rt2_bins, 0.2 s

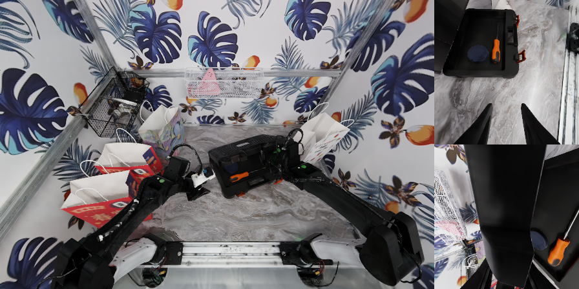R 391 -142 209, 80 32 -51, -47 -18 -86, 37. L 231 111 145, 24 -66 -71, -93 -36 2, 47. Camera -55 58 798, 63 0 -78, 0 -100 0

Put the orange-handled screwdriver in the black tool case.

0 116 123 108 137 103 128 255 128 128 128 128 128 128 127
